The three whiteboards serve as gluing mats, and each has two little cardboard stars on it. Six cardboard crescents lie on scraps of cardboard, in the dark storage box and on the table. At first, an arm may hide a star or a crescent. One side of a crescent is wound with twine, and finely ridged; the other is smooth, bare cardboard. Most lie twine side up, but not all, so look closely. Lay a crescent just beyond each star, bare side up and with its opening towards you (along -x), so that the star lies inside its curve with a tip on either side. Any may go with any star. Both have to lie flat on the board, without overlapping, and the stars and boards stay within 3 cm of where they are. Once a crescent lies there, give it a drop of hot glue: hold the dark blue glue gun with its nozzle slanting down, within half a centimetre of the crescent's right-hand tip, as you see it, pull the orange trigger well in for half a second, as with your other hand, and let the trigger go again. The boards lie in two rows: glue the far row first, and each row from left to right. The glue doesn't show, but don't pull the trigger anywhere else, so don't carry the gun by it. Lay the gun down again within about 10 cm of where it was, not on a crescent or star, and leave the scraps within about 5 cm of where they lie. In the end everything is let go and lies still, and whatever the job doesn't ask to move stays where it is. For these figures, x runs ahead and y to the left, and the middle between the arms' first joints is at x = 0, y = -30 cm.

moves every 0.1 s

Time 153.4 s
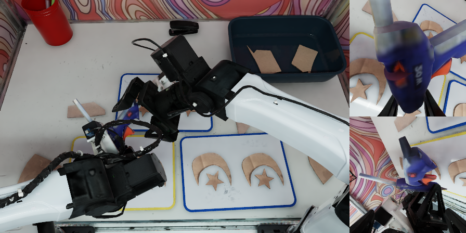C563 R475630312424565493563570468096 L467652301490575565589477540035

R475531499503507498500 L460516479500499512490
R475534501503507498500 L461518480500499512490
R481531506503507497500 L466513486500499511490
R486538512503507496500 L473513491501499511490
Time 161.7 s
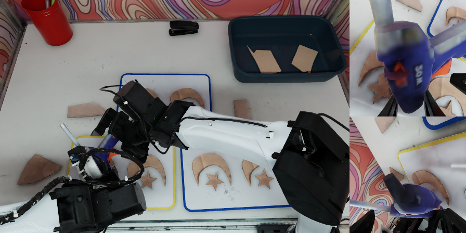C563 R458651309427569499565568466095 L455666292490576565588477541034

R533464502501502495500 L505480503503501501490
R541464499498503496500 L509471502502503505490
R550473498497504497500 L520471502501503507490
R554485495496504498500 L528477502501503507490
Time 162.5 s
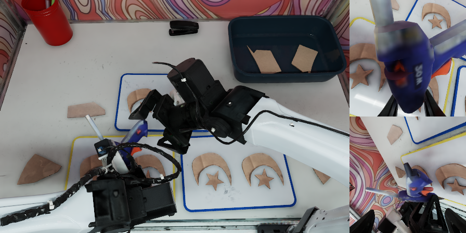C563 R482637311426567506560570461095 L470659292489576564591482537034

R540511491496500501500 L533496501501502506490
R535511492497500502500 L530498500501502507490
R533514492497500502500 L529499501501502507490
R521510493497499501500 L518498501502502506490
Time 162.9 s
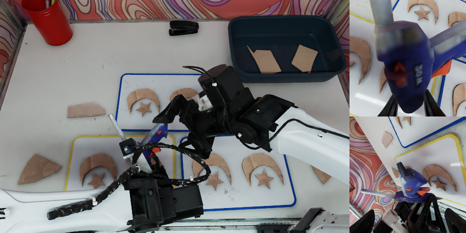C563 R495641309425566506558570457095 L482660292488577563592486535034

R512510495498498502500 L510501501502502505490
R508513495498498502500 L506504501502502505490
R509517495 L507506501502502506490
R509515496498500501500 L509506501502502505490
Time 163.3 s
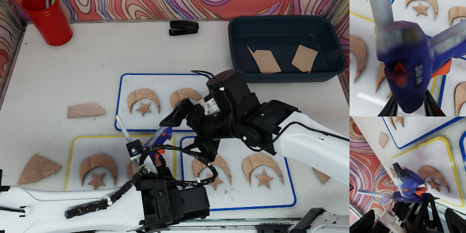C563 R499645309424564505556570457095 L484663292486577562593489535034

R506510497 L510503502502502503490
R505508497 L510501502503502503490
R505508497499500502500 L510501502503502503490
R506508497 L509502502503502503490
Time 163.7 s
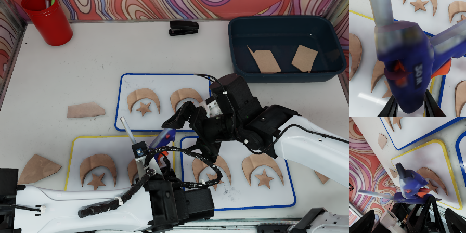C563 R500647309423563505555571457095 L486665292485577562594490534034

R507509496 L508501503503502503490
R505506497 L506499503503502503490
R503503497 L505497503503502503490
R502502496 L505496502503502503490
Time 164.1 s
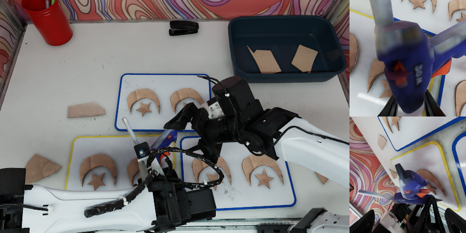C563 R501649309422562506554572457095 L487666292485577562594490534034

R503503496 L504496502503502503490
R503503496 L504496502503502503490
R503503495 L503496502503502503490
R503503496 L501497502502501503490
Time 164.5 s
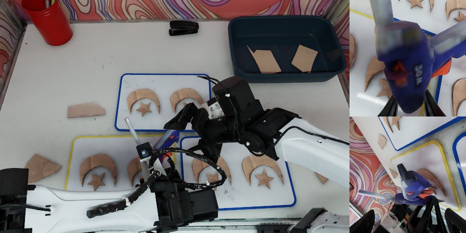C563 R501649309422562506554572457095 L488666291486577562594490533034

R503503496 L499497503502501503490
R502503497 L497497503502501503490
R502503498 L497497503502500503490
R501502498 L497498502
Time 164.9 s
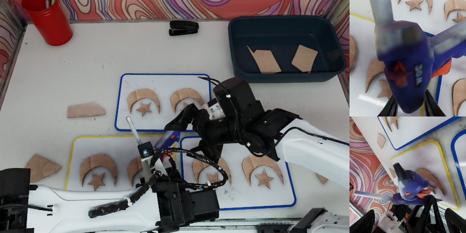C563 R501649308422562505554572456095 L488665292485576564594492532034

R501502499 L499499501
hold
hold
hold
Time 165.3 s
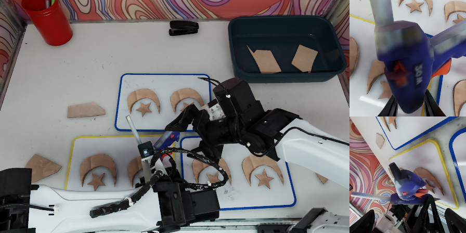C563 R501649308422563504555571456095 L488665292484575564594493532034

hold
R492509500500500501500 L501504501
R485517500 L501507502
R484518501 L501507502
R482518503 L501507501
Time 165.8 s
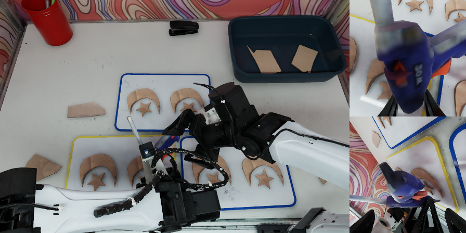C563 R499653306422562503555571456095 L488666292484575564594493532034

R483514506 L501507501
R483513508502502502500 L500507501
R485512507502502501500 L499507501
R487512506501503501500 L498507500
